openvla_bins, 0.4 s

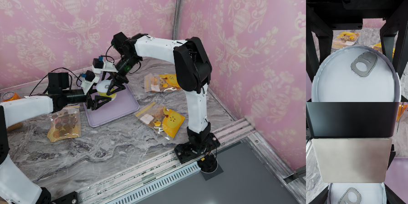R -197 -64 706, -68 69 26, -47 -67 57, 74. L -209 -36 729, 83 -12 55, 47 68 -56, 73. Camera 712, -1 -63 -78

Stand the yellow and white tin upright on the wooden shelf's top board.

128 128 128 128 126 127 255 128 127 127 128 128 127 160
